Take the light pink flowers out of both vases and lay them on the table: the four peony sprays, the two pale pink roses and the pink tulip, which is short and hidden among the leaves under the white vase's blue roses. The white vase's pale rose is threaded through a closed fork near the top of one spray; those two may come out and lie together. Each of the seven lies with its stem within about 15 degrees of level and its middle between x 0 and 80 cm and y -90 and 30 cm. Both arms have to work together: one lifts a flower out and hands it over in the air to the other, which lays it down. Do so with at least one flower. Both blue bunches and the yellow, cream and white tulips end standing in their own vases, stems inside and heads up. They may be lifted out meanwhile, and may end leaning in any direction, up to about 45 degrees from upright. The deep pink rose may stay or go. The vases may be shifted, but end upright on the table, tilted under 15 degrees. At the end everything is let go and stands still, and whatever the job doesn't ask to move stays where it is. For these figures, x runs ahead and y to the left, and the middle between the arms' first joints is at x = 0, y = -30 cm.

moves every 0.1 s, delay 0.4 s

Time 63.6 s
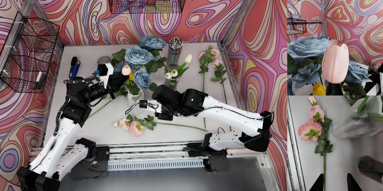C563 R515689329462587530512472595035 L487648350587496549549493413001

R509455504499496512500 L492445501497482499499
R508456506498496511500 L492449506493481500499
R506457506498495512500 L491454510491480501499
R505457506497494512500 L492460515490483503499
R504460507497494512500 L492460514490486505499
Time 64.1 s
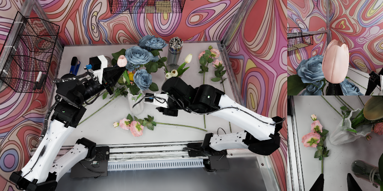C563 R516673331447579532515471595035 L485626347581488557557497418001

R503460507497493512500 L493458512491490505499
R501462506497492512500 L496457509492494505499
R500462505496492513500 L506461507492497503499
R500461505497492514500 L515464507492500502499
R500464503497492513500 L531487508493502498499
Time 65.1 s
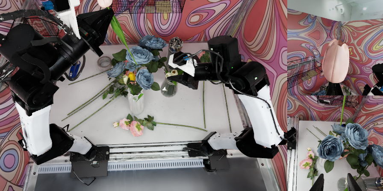C563 R523630341419549533523474594035 L486573346570480569568490428001

R497486504496494507500 L514493498506498483499
R497491503495494506500 L511491500506498484499
R497492504495495505500 L509495500505498486499
R498494506495496505500 L510501498504499489499
R498496506495496504500 L510502498503500491499
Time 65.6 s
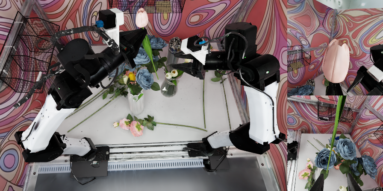C563 R525617343412535530523475594035 L504587348573483566564482425001

R498498506494497503500 L507500498503500492499
R497499507494498503500 L505500498502500493499
R497502507494498502500 L505502497502500494499
R497503507493498502500 L505503497501500495499
R498501508494498502500 L506505497501500495499
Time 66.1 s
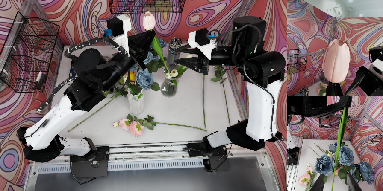C563 R526610344408528528521475595035 L509589349570472566562478425001

R498501508494498502500 L506505498501500496499
R497505508493499502500 L504504499501500497499
R496508507493499501500 L502503499
R496509508493499500500 L501502499
R497506506495499500500 L502504499
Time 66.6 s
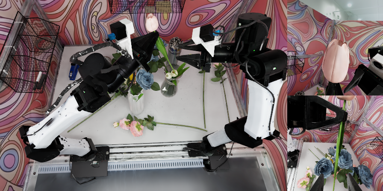C563 R527607344407525526520475595035 L511590348569468565561476424001

R497505505495499500500 L502505499
R497506506495500500500 L503506499
R498506506495500500500 L502505499
R499505504497500500500
R499503503 L499499499
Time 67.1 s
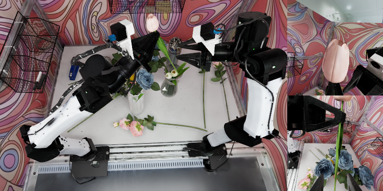C563 R527607344406524525520477595035 L512589348568465565560476424001

R499502502 L498498499
hold
hold
L501501501
L502502501
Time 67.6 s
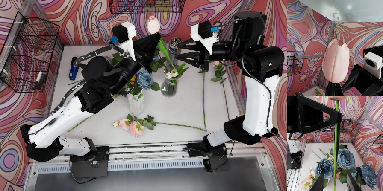C563 R526608346406525524519481596035 L512591348568465565560476424001

L502502501
L502502501
L502502501
R495503501 L502502501
R490507502499500500500 L502501500
R484509503 L501502501
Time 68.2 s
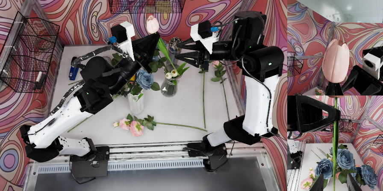C563 R526608346406525524519481596035 L512590348567465565560475424001

R481505502501502500500 L501501501
R481500502503503501500 L502502501
R482497504504504501500 L501501501
R486496505504504502500 L501501501
R490495505504504502500 L501501500
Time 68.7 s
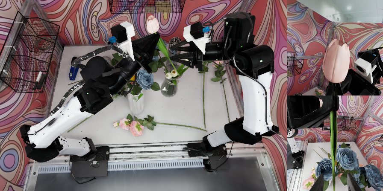C563 R522613348406528521517486597035 L512590348567465565560475424001

R496494503504504501500 L501501500
R500492500504503501500
R502491498504503501500
R502492497503502501500
R502492497503502501465
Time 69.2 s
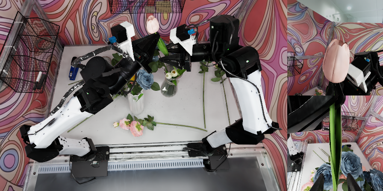C563 R514616349406528521517486597035 L512590348567465565560475424001

R503492496503502501465
R503492496503501501485
R504493499502502501500 L502502500
R503493499 L502502500
R503493499 L502502500
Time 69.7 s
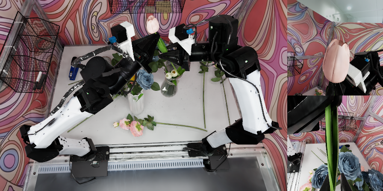C563 R514616349406527522518485597008 L512590348567465565560475424001

R503494499 L501503501
R502495499 L501503501
R501495499 L501504502499499501532
R501495499 L501504502499499501532
R501497499 L500502502500499501521
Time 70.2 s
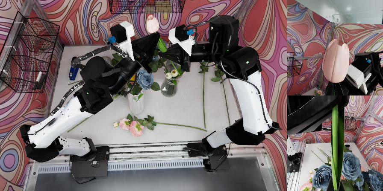C563 R514615349407528522519484597000 L512590347567464564560475424001

R499505501
R497510503498499498500 L498496499
R497510503498499498500 L497496500
R497510503498499498500 L492499495
R497508502 L488502490
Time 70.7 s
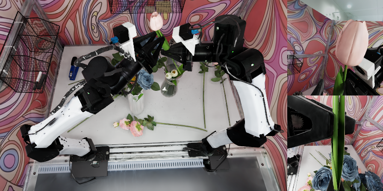C563 R515611348406524525521481596000 L513592348568467565560476424032

R504516502499501496500 L477504483
R511525503499502494500 L466500477501500496500
R518534503499504491500 L461495478502500495500
R523535501500505490500 L463493482502500496500
R524536499501505490500 L469497488
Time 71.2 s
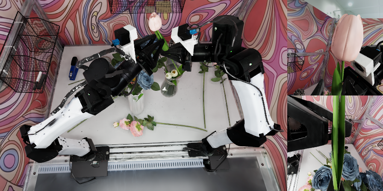C563 R514613348406526524520483596000 L513595348569469566561476425032

R526538501501506489500 L474503491
R526540503501506489500 L476507493
R525540504500506488500 L476507492
R525541503500505488500 L483504493
R525541502500505488500 L492502494500503500500
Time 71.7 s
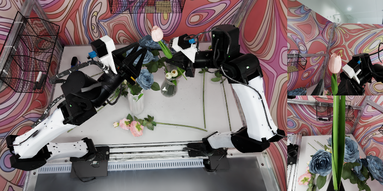C563 R521627350411536529524484596000 L499594340567464565561475425032

R526541501500505488500 L500502496499504500500
R525540500501505488500 L502503497499503500500
R525540499501505488500 L501502498499503499500
R524541499500504488500 L501502498
R523541499501504487500
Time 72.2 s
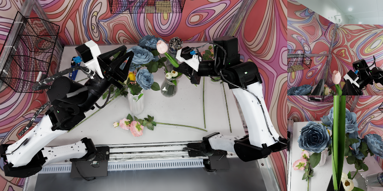C563 R531643353420548535530481594000 L491595338566464566562476425032

R521541499501503487500
R520542498501503486500
R519541498502503486500
R517542498502502486500
R516542497502502485500
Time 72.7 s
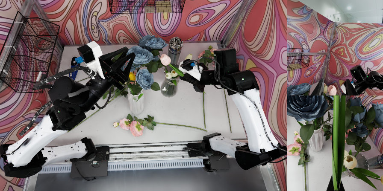C563 R540660353430559539533479592000 L492596337568465565560476424032

R512542497502500485500
R509542497502500484500
R506543496501498484500
R503543496501498484500 L499498500
R502543496502498484500
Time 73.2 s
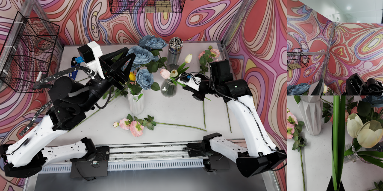C563 R547678351442570541533475591000 L493596337568465564560475424032

R500542496502497484500
R498541496503497484500
R496540498503497484500
R495541497503498484500
R494542499502499484500
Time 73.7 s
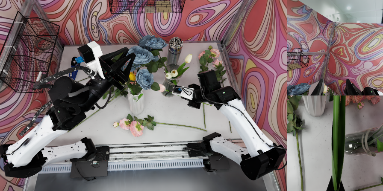C563 R548697348455581537523471593000 L493596337568465564560475424032

R493542499502500484500
R491541500503501484500
R492539502503502486500
R494535504504503489500
R496529505504504491500
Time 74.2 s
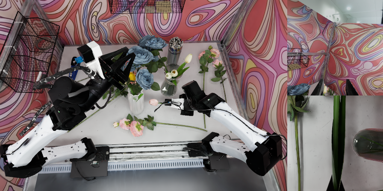C563 R544715344469588535509466594000 L492596337568465564560475424032

R496523505504503493500
R497513504503503495500
R500512503502502497500
R502512501502502498500
R503515499
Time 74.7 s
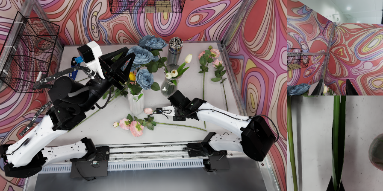C563 R541730343482592535501464593000 L492596337568465564560475424032

R503515498500501497500
R502513499
R501512499
R502512498
R503511498
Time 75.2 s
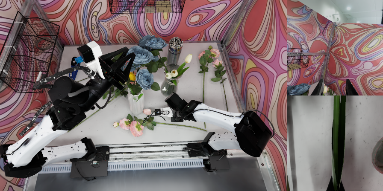C563 R540734344484591538501462592000 L492596337568465564560475424032

R503508498
R502506498
R503505497
R504505497499501497500
R504505496499501497500
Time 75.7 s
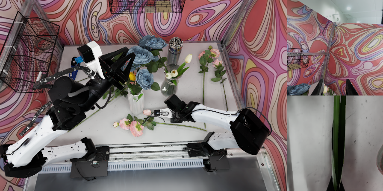C563 R540738345484591538501461592000 L492596337568465564560475424032

R504505496498501497500
R504504496498501497500
R504503497
R503501498
R502501498
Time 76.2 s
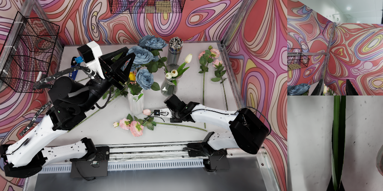C563 R539738345484591539502461592000 L492596337568465564560475424032

hold
hold
hold
hold
hold
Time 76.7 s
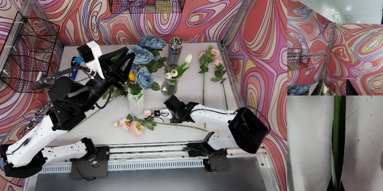C563 R540739344486591538502462592000 L492596337568465564560475424032

R499499501500500500532
R499499501500500500532
R499499501501500500522
R499499501
R499498501
R499499501
